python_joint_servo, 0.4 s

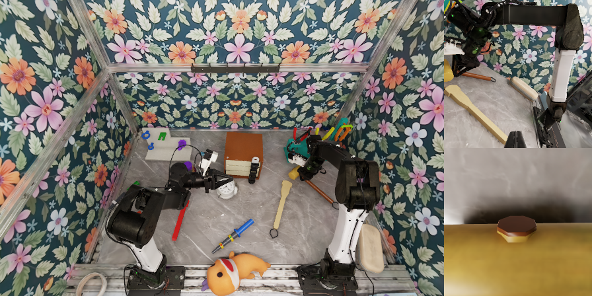R joints -3 122 90 -54 -2 -42, 414 -322 19, 5 4 -100, 63 -78 0, 17. L joints -18 98 37 73 71 -45, 289 43 216, 1 -100 5, -83 2 56, 0. Camera -119 66 889, 64 1 -77, 0 -100 -1
right.servo_j([-0.047, 2.129, 1.571, -0.946, -0.038, -0.727])
right.gripper.move(0.017)
left.servo_j([-0.309, 1.710, 0.649, 1.273, 1.238, -0.794])
left.gripper.move(0.000)

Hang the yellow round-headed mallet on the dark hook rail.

right.servo_j([-0.047, 2.086, 1.672, -1.088, -0.039, -0.727])
right.gripper.move(0.000)
left.servo_j([-0.322, 1.699, 0.626, 1.306, 1.221, -0.678])
left.gripper.move(0.015)
